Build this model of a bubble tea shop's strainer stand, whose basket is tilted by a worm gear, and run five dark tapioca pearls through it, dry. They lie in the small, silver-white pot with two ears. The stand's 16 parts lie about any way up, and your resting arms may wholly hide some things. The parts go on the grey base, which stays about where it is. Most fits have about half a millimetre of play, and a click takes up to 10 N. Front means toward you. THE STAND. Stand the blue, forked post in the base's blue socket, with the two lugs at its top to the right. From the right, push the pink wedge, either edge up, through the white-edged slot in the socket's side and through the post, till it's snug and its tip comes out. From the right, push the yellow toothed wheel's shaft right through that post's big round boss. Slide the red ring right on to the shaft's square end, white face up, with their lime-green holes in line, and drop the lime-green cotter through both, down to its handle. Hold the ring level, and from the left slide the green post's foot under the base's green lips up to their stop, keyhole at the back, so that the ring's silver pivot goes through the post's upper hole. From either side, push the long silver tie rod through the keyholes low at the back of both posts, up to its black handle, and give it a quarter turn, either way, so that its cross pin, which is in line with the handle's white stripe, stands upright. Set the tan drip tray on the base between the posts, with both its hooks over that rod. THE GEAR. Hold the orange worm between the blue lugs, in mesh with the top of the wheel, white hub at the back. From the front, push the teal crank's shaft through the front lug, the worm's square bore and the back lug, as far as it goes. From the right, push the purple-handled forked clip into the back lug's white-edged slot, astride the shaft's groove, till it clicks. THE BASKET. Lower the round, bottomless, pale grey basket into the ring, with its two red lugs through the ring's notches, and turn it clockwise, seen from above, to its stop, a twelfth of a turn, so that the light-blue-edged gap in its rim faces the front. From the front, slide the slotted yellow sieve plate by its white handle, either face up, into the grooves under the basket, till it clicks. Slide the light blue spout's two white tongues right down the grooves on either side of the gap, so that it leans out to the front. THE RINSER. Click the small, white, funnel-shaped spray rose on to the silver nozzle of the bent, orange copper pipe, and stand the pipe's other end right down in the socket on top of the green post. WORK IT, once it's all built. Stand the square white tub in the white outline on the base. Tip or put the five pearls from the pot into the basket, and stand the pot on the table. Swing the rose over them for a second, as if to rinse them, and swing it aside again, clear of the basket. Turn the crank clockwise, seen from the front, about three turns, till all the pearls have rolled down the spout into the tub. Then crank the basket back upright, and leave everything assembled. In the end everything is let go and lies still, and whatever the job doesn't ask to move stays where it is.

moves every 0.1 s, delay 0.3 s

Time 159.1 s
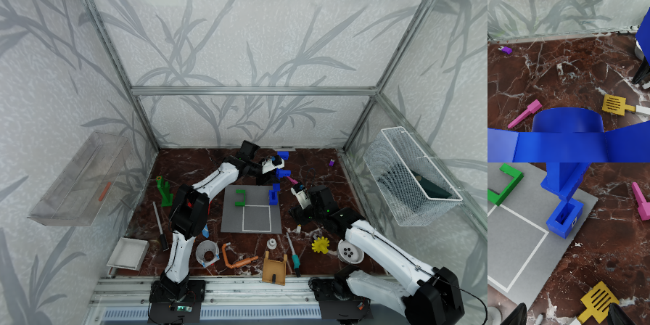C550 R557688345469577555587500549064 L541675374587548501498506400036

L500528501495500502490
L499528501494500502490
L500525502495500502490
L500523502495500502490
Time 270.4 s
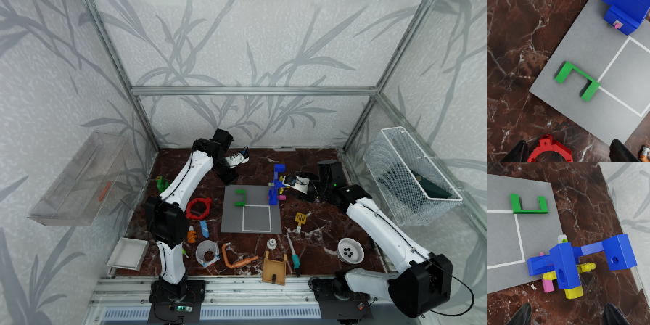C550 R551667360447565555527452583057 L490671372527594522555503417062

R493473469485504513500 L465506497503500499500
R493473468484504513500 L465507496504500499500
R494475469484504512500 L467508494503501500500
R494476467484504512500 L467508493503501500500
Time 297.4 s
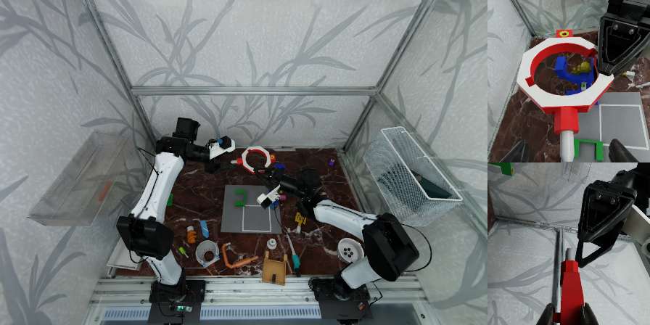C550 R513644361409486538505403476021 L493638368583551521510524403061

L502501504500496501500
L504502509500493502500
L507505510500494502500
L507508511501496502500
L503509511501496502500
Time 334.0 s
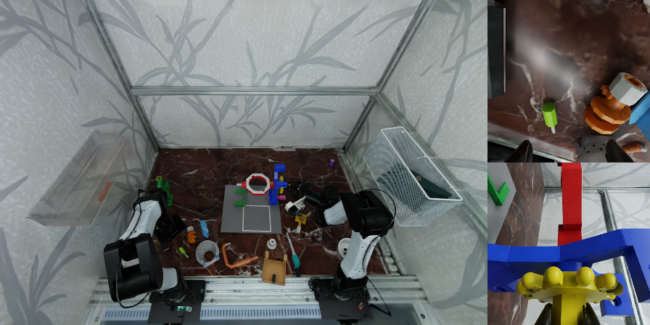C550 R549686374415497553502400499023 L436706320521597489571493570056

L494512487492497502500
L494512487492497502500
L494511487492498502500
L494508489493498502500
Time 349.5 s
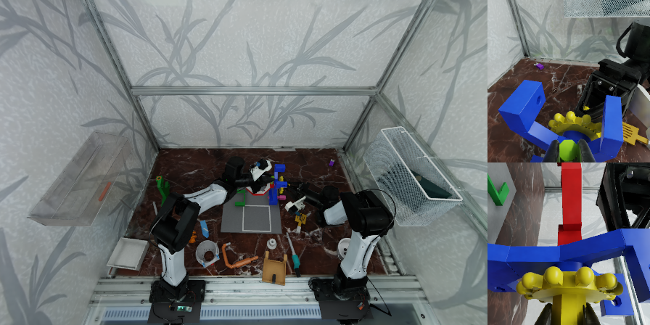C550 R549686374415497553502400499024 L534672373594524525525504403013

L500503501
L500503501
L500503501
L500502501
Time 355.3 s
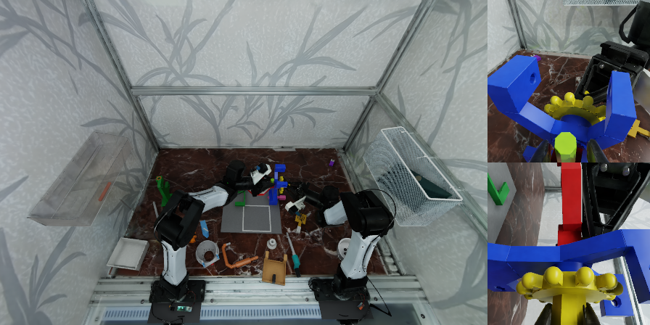C550 R549686374415497553502400499024 L534679373593526524525501403028

L499494501
L499494501
L488492495500502500500
L477490489500504501500
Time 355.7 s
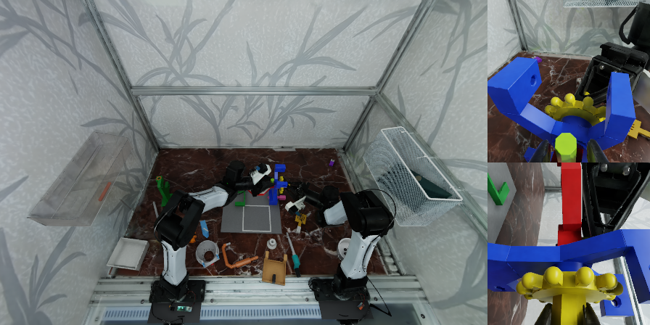C550 R549686374415497553502400499024 L534679373594525525525503403028

L466488488500502501500
L458485493500500500500
L457485502501495499500
L459488508501492499500
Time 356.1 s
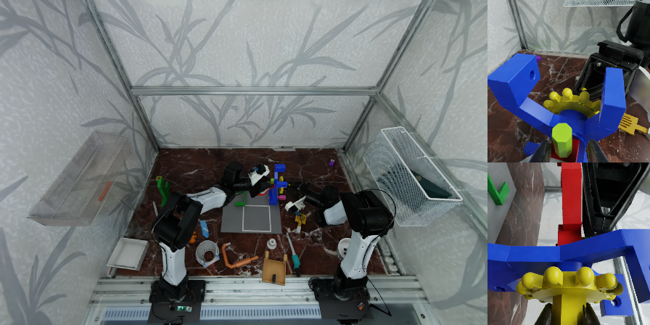C550 R549686374415497553502400499024 L531679372593526525525502403028

L460491512501490500500
L473492509501493500500
L471491511502491499500
L467492512502489499500
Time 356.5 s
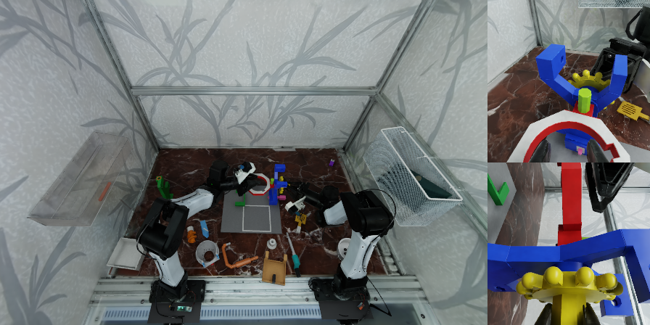C550 R549686374415497553502400499024 L517676373591526533533502406028

L459492515502486499500
L469489514502489499500
L469489513503489499500
L466493511503489499500
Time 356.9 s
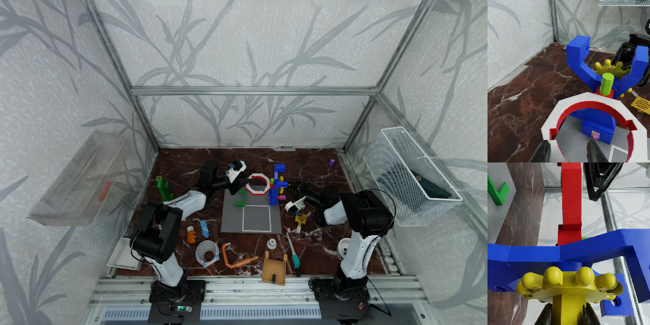C550 R549686374415497553502400499024 L509675376588526541541503409028

L460497512502487499500
L456498512503486499500
L457498511503486498500
L456499509504485498500
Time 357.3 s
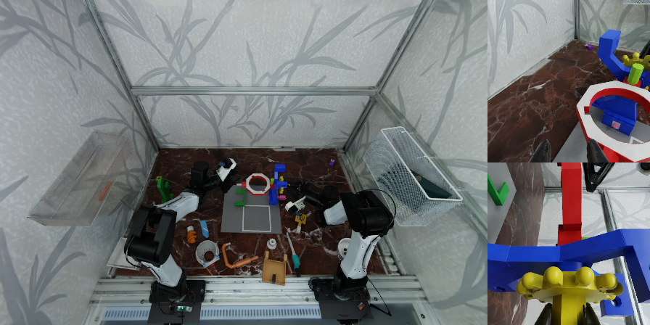C550 R549686374415497553502400499024 L496676380580526553555504416028

L469496507504489499500
L469496506504489499500
L466496505504489499500
L457500504504486499500
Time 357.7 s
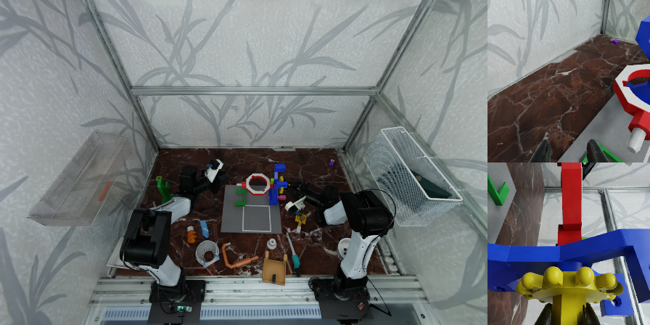C550 R549686374415497553502400499024 L482679383571527565567503426028

L468498504503489499500
L469498502503490499500
L467497501504489499500
L457502499504486499500
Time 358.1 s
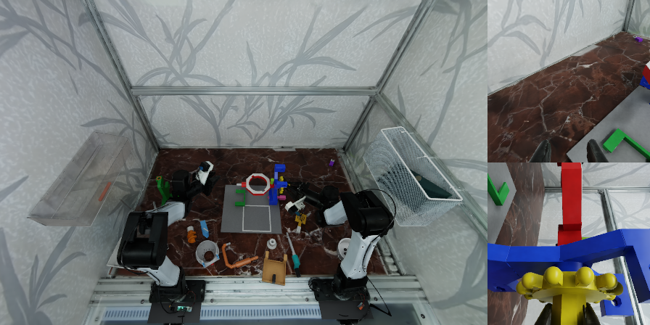C550 R549686374415497553502400499024 L471682384562527574576503435028

L468499500504489499500
L469498498504489499500
L467498496504488499500
L458502493504485499500
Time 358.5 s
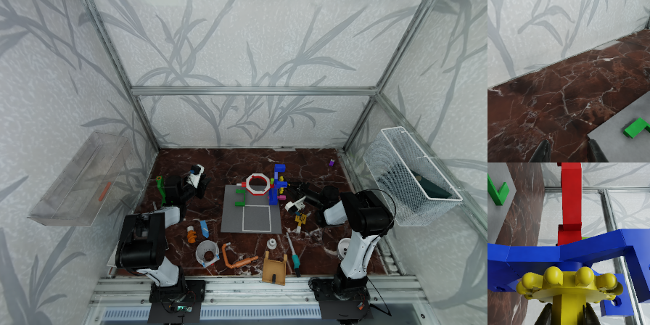C550 R549686374415497553502400499024 L461685383553527580583503444028

L468499496504489500500
L469497495504489500500
L467497493505488500500
L459501488504485500500
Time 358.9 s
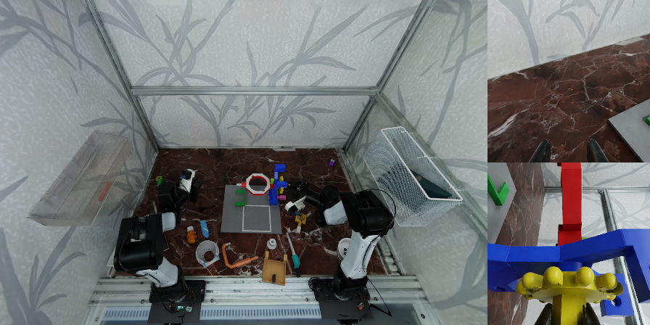C550 R549686374415497553502400499024 L449690380541527587590503457028

L469499491504489500500
L470496490504489500500
L469496488505488500500
L462500482504484500500
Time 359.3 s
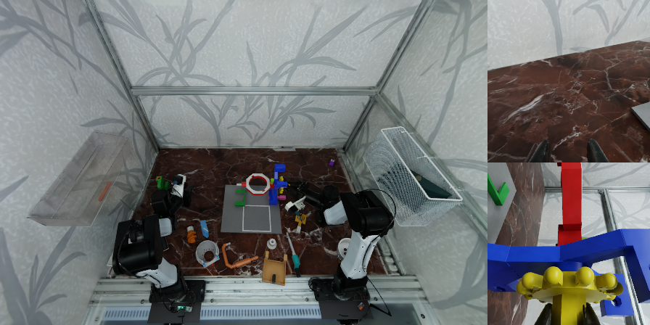C550 R549686374415497553502400499024 L439693376529527592595503470028

L471498488504488500500
L472497487504488500500
L470496485505487500500
L465500478504484500500
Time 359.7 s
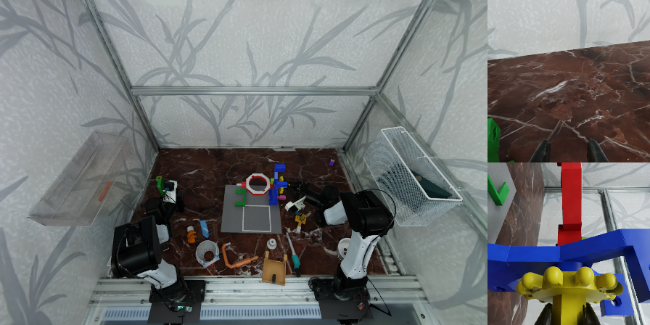C550 R549686374415497553502400499024 L430695372518527595598503481028

L466502478503484500500
L470501481503486500500
L474499485503488500500
L479500487502490500500
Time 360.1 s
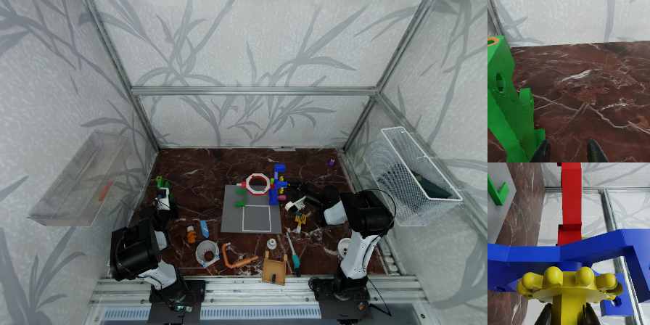C550 R549686374415497553502400499024 L420699364502527596600502498028

L486499492502493500500
L489500498502495500500
L490501503502496500500
L492504507501497500500
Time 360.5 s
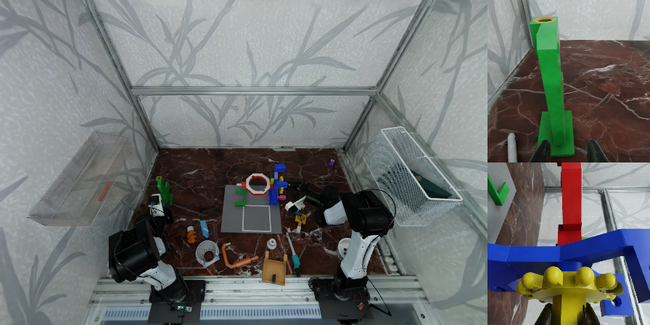C550 R549686374415497553502400499024 L413700358489527596599502511028

L494503509500499500500
L496500511
L497498513502501500500
L498501513
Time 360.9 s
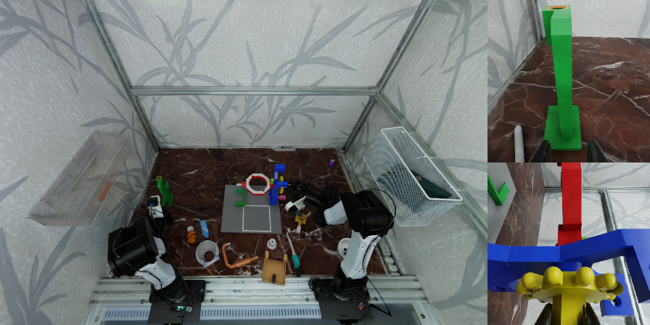C550 R549686374415497553502400499024 L411703358486528595599501514028

L499501512500502499500
L499498510
L499497507
L500500505
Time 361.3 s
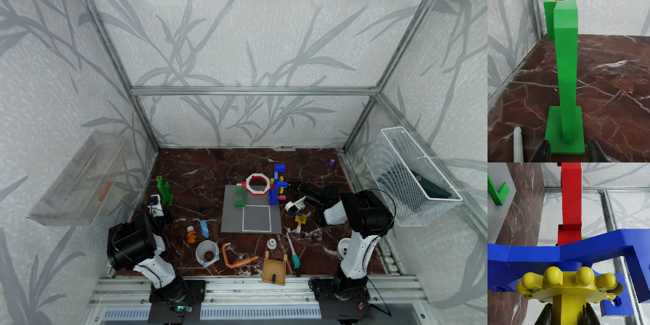C550 R549686374415497553502400499024 L410704360486529595599501514028

L500501505
L500500505
L500500505
L501501504
L502502502
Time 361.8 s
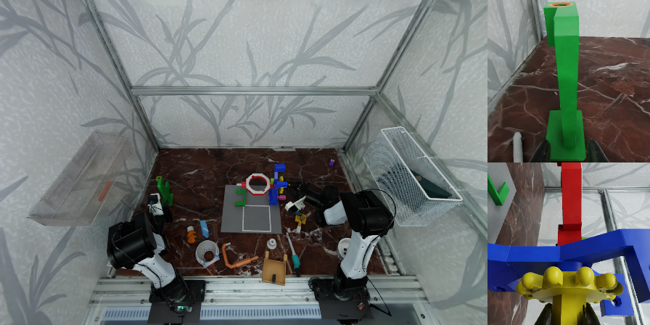C550 R549686374415497553502400499024 L410703361486528595599501514028

L502503500
L501502500
hold
hold
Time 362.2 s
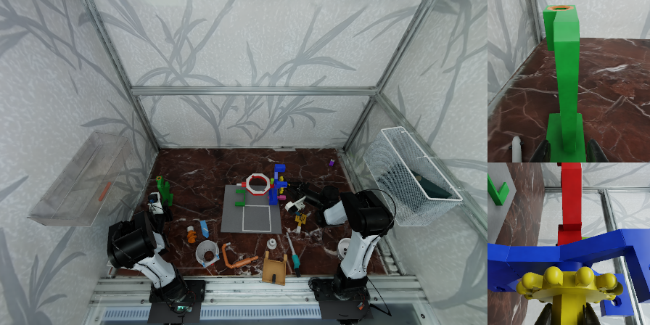C550 R549686374415497553502400499024 L410703362486528595599501514028

hold
hold
L500499500501500501526
L500499500501500501526
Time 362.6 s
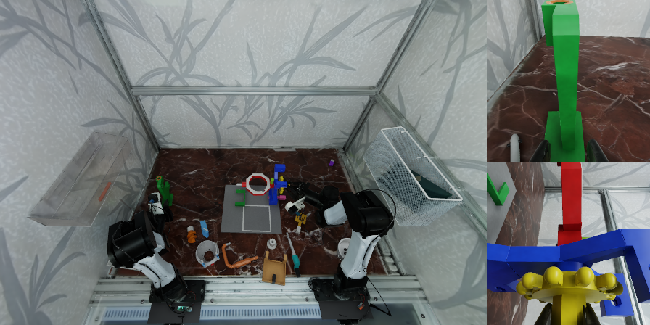C550 R549686374415497553502400499024 L410704362487528595599500514028

L500499500501500501514
L499497500
L499496500
L500498500
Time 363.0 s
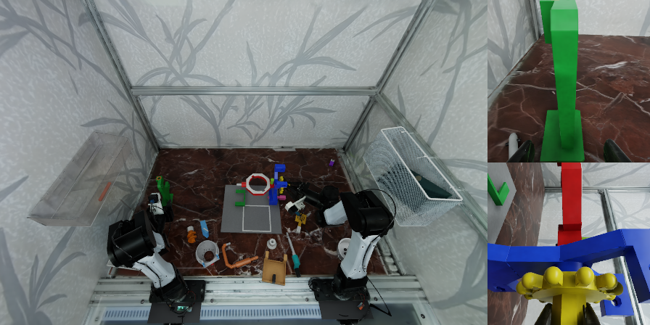C550 R549686374415497553502400499024 L410704362487529595599500513053

L497497507503499501500
L494497514505497501500
L493502518503497500500
L493504517501497500500
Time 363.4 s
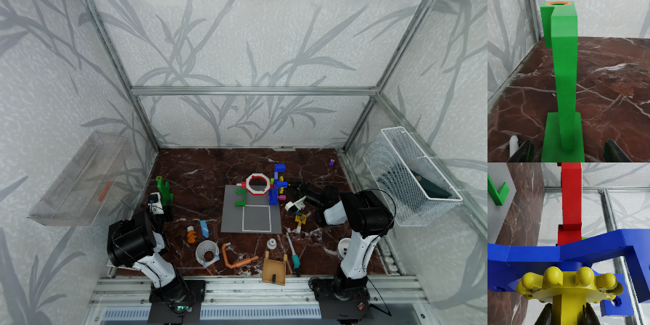C550 R549686374415497553502400499024 L410704362487528595599501513054

L493501511500497500500
L494502509499497500500
L495505509499497499500
L496508509498497499500
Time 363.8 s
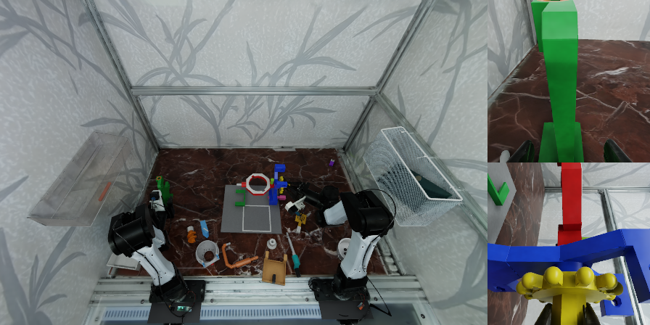C550 R549686374415497553502400499024 L410705367488526596599500512054

L496508506498497498500
L496504506499498499500
L496503507
L497504508
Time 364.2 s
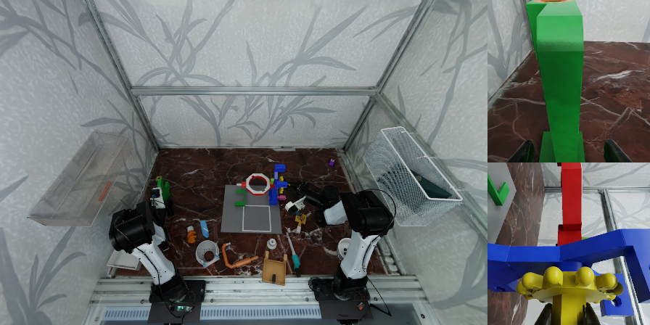C550 R549686374415497553502400499024 L409706370488525596599500513054

L498505507499499499500
L498504505
L497503502
L497502501
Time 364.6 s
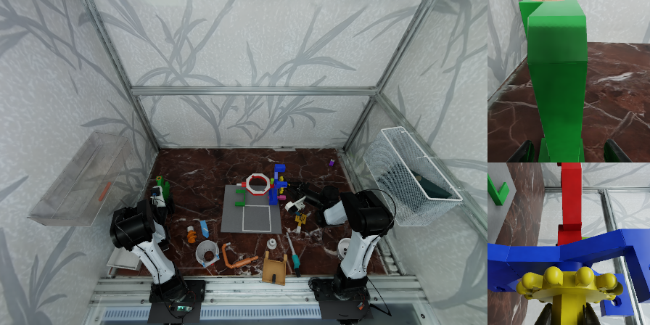C550 R549686374415497553502400499024 L409706372488525596599500512054

L497503500
L497502500
L497503500
L498502500
L499503500
L499503500
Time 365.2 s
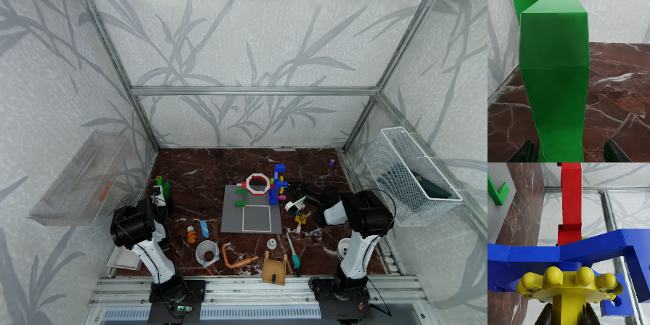C550 R549686374415497553502400499024 L409706373488525596599500512054

L499503500
L500503499
L500502499
hold
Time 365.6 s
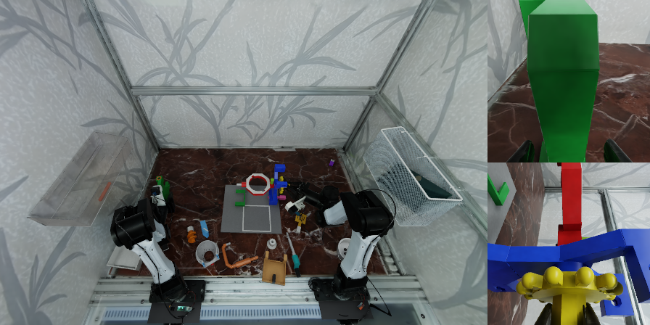C550 R549686374415497553502400499024 L408706373487525596599500513054

hold
hold
hold
L500500500500500501460
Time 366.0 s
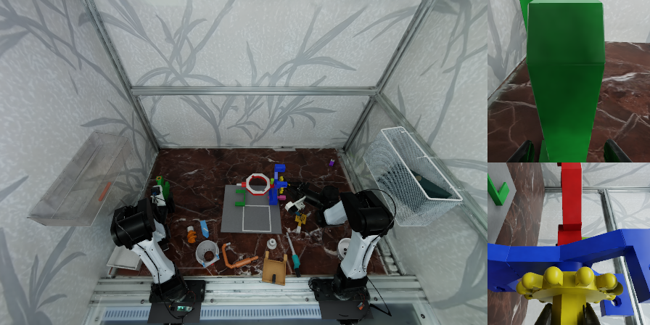C550 R549686374415497553502400499024 L408707373487526596599500514054

L500500500500500501460
L500500500500500501465
L500500500500500501485
L500500500500500500487
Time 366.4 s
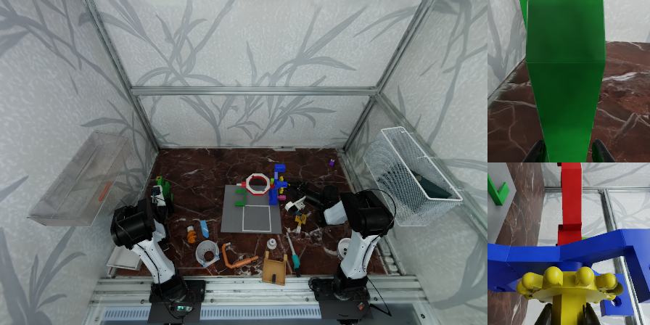C550 R549686374415497553502400499024 L408707373487526596599500514036

L500500500500500500487
L501500500500500500487
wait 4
L500496499497500499490
L499492498494499497490
L500483500495498497490
L500474503498497499490
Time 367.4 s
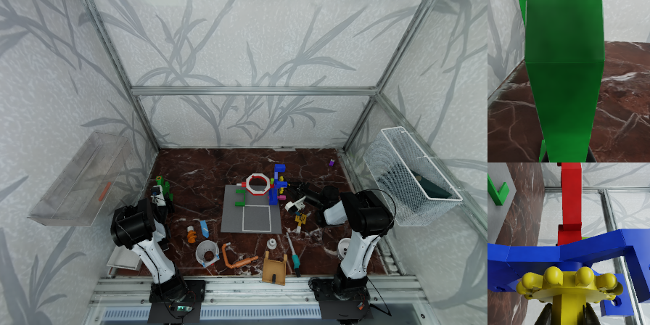C550 R549686374415497553502400499024 L408707373487526596599500514014

L507471509502497500490
L512467515506497501490
L522467520508498502490
L527466523510498503490
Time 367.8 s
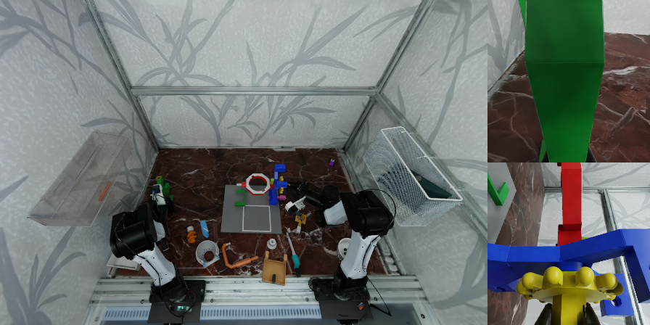C550 R549686374415497553502400499024 L409706372486535593599498516014

L525466523511498503490
L526465521512498502490
L527464521513498502490
L531463521514498501490
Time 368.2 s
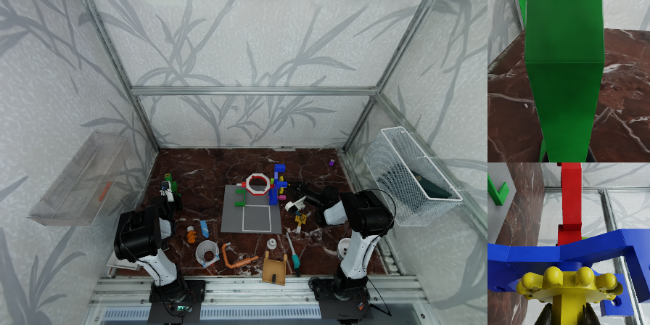C550 R549686374415497553502400499024 L420706375487538592599499514014

L520462519515498501490
L520465517514497500490
L523468516514497500490
L531469516514497499490
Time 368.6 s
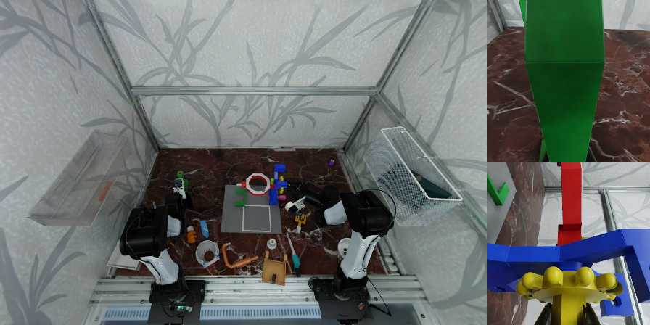C550 R549686374415497553502400499024 L433706378490538592599500510014

L526468516514499499490
L525468514515498498490
L526469511514497497490
L533470510514497497490
